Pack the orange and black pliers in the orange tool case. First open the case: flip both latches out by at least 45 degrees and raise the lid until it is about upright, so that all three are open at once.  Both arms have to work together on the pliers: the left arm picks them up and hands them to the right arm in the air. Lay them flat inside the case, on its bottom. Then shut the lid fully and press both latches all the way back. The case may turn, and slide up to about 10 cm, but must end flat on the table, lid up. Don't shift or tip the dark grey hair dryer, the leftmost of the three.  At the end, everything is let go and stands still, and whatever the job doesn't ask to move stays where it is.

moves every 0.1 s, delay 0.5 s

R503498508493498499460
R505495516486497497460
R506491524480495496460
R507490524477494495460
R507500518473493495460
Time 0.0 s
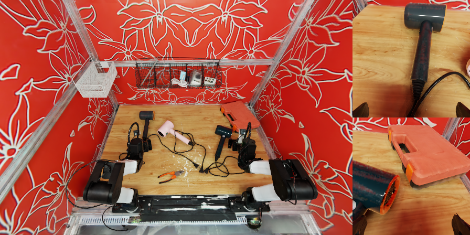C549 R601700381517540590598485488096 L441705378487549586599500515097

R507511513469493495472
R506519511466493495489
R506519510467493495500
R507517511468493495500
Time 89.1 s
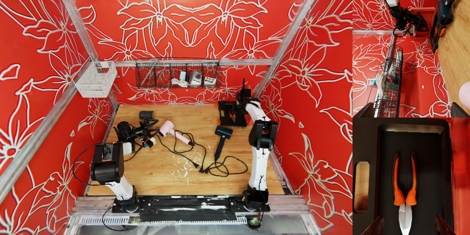C549 R612697439511584553599493491056 L473669383590501543500600499085

R520449516515497488500
R528464517512498491500
R532470519510498494500
R531480519508499496500
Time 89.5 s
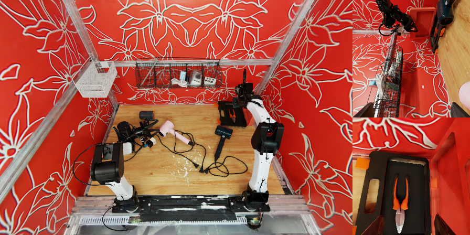C549 R610676440521571568597478493056 L473669383590501543500600499085

R518492517505498497500
R510502515502497498500
R507505515501496499500
R508501515502496499500
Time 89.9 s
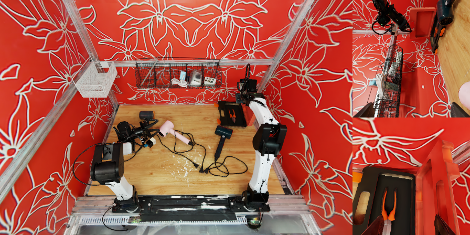C549 R615665443526561575595469493056 L473669383590501543500600499085

R508500512502497499500
R510501509
R509502510
R508502510
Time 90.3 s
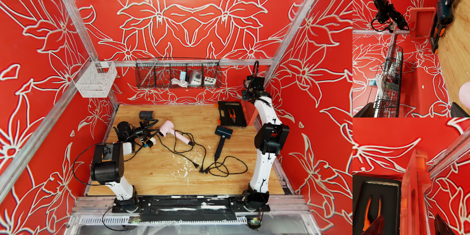C549 R624662446529557577594467489056 L473669383590501543500600499085

R507503510
R505503509
R503502508
R501502507
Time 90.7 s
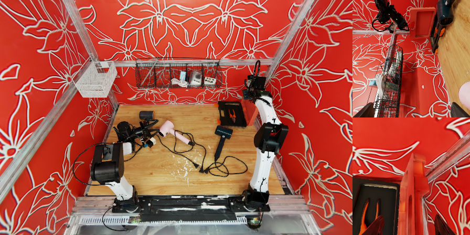C549 R626662448528556578594467490056 L473669383590501543500600499085

R500502506
R500502506
R500502506
R500501506
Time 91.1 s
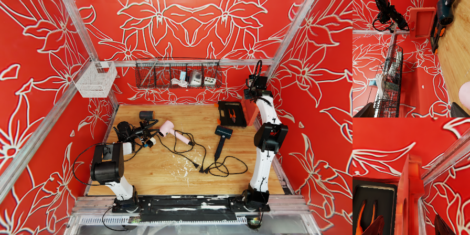C549 R628662449528556578594467490056 L473669383590501543500600499085

R501500505
R501498503
R501496502
R500495502
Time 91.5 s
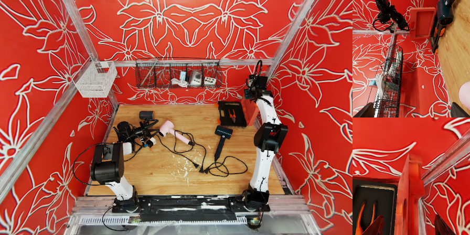C549 R628662449527556578594467491056 L473669383590501543500600499085

R500496501
R500497501
hold
hold
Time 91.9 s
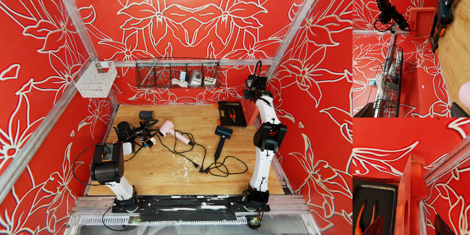C549 R628663450527557578594467492056 L473669383590501543500600499085

hold
R502505499
R504510499
R505515499498500500500
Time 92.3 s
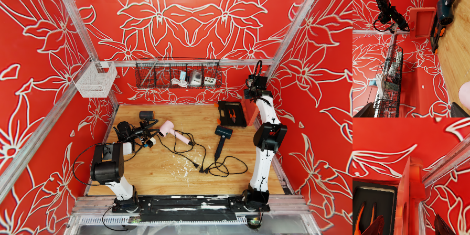C549 R628662451527556579594466492056 L473669383590501543500600499085

R505515497
R505509497
R503509497
R502509497
R502506497
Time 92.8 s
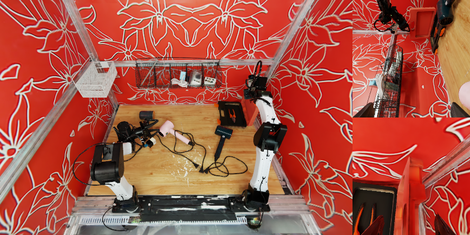C549 R629664451527555579594466492056 L473669383590501543500600499085

R502507497
R503507496
R502501496
R501497497
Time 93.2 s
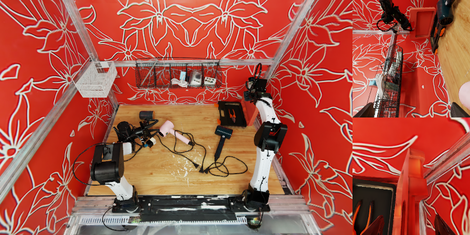C549 R630668451527556578594466492056 L473669383590501543500600499085

R500495497
R499495496
R499495496
R499495496
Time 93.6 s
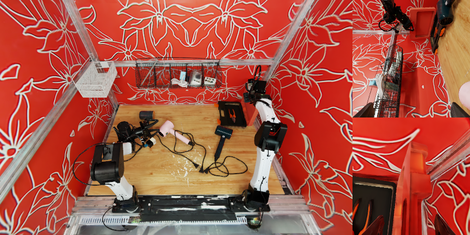C549 R631671451527557578594466492056 L473669383590501543500600499085

R499495496
R499495496
R499495496
R500495497
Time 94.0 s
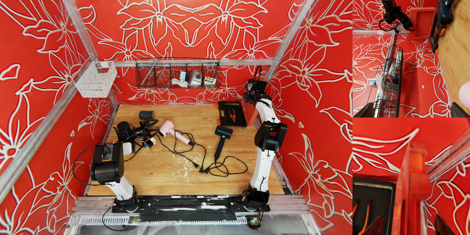C549 R632671451527557578594466492056 L473669383590501543500600499085

R500495497
R500496498
R500497498
hold
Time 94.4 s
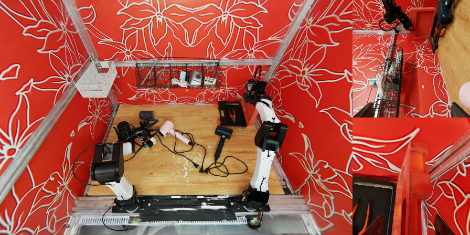C549 R631671451527557578594466492056 L473669383590501543500600499085

hold
hold
R500501500499500500495
R500501500499500500495
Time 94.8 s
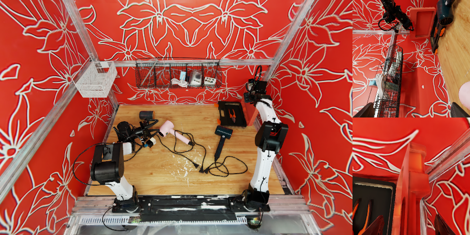C549 R631670451527556578594466492056 L473669383590501543500600499085

R500500501500500500494
R501498502501501500494
R501498502501501500494
R500498502501500500494
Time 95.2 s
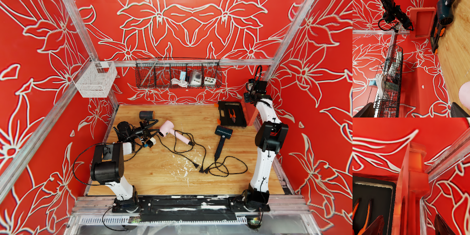C549 R631670450527557578594466493055 L473669383590501543500600499085

R500498502501500500494
R500500502500500500494
R500500502500500500494
R500502501500500500494
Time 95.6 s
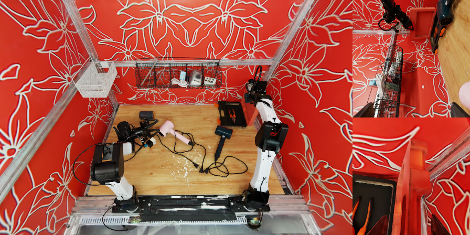C549 R631671450526558577594466493046 L473669383590501543500600499085

R500507500499500501494
R500509500498500501494
R500509500498500501494
R500509500498500501494
